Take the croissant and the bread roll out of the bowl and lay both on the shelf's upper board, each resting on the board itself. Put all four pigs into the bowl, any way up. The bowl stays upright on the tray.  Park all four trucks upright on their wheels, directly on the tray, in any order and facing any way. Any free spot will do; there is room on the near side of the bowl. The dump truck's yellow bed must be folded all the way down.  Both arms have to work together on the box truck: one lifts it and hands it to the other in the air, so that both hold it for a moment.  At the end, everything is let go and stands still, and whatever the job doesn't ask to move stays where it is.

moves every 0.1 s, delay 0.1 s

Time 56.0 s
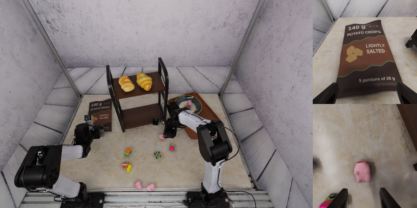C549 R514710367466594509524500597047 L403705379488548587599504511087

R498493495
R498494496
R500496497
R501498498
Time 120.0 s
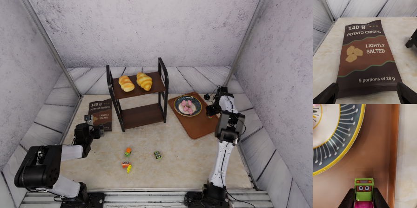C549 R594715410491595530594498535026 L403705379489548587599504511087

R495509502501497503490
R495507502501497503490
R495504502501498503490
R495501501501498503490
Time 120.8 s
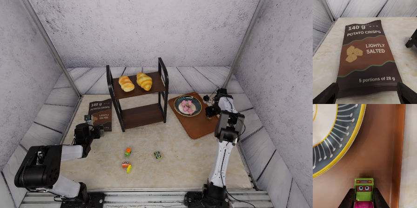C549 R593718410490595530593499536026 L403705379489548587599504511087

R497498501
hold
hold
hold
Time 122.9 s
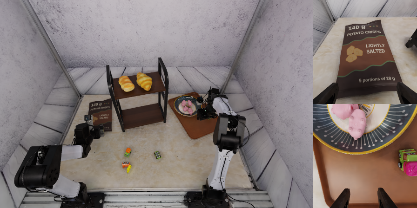C549 R571704393485596524596509526041 L403705379489548587599504511087

R473480486503509499500
R468482478501511500500
R476483484502509500500
R474481487503509500500
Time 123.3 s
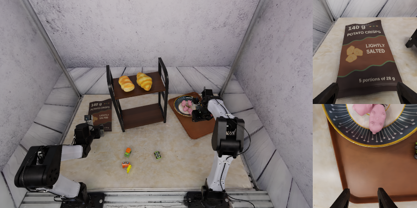C549 R563702388486596523597509521041 L403705379489548587599504511087

R473483485502510499500
R468484478501511499500
R474485484502509499500
R475484483502510499500
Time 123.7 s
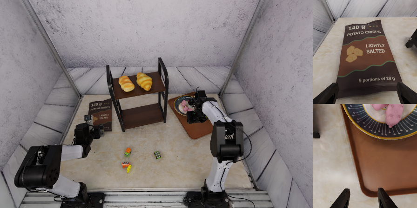C549 R554699382486596523598510516041 L403705379489548587599504511087

R475485482501511499500
R470486477501512499500
R476487481501509499500
R476487480501510499500
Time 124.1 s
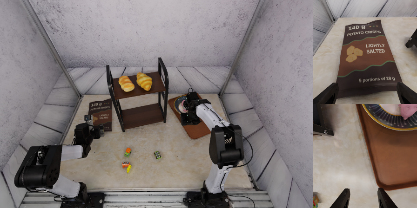C549 R542696376487596523599511510041 L403705379489548587599504511087

R476488479501511499500
R471488474500512498500
R477488479501509499500
R478490480501511499500
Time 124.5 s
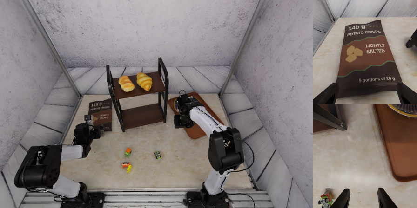C549 R534695371488597523599511505041 L403705379489548587599504511087

R478492480501512498500
R471493476500513498500
R477492481501510498500
R479493483502511498500
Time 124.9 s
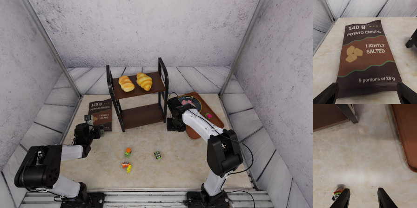C549 R522694364490597522599511499041 L403705379489548587599504511087

R478494485502512498500
R470495483503513498500
R476495487503510498500
R476496490503511498500
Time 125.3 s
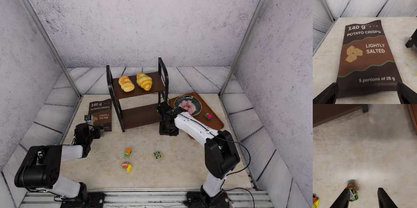C549 R514695359492597522599510493041 L403705379489548587599504511087

R474497492503512498500
R467498490503512498500
R474498491503509498500
R475498491503510498500
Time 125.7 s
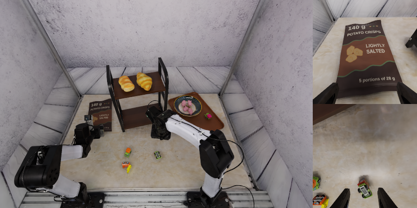C549 R504696354494597522599509488041 L403705379489548587599504511087

R474498492503511498500
R466498490504511498500
R474498491504509498500
R476499491504509498500
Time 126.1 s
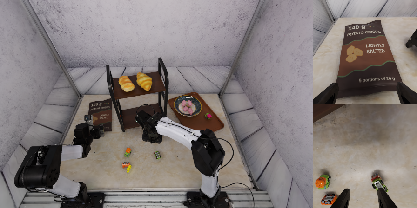C549 R493697350495597522598509482041 L403705379489548587599504511087

R474499491504510498500
R467500491504511498500
R474499491504508498500
R475500490504508498500
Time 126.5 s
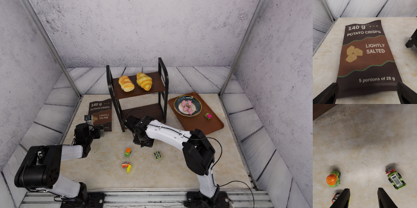C549 R483698346496597523597509477041 L403705379489548587599504511087

R475500490504509498500
R467501491505510498500
R476501492505508498500
R478503490504507497500
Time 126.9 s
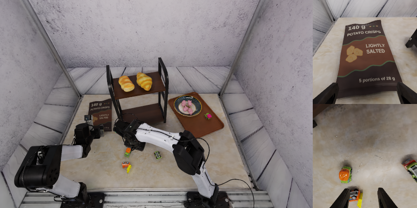C549 R470701342496597523596510472041 L403705379489548587599504511087

R482503492504508497500
R478503495505508498500
R481504494505507498500
R487502493504505497500
